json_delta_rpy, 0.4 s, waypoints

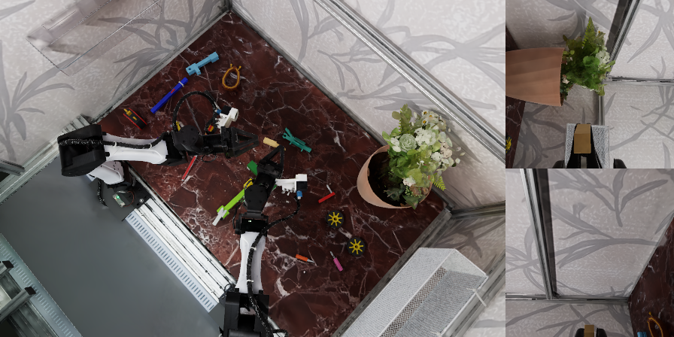R 414 -26 245, 94 34 -5, -2 -8 -100, 5. L 380 48 245, 77 -64 4, 3 9 100, 28. Camera 179 -152 1166, 15 15 -98, 71 -70 0

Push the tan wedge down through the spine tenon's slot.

{"right": {"position": {"x": 0.3, "y": 0.2, "z": 1.2}, "rotation": {"roll": 0.0, "pitch": 0.0, "yaw": 0.1}, "grip": 0.00}, "left": {"position": {"x": 21.9, "y": -18.3, "z": -3.1}, "rotation": {"roll": 0.7, "pitch": 0.2, "yaw": 0.2}, "grip": 0.29}}
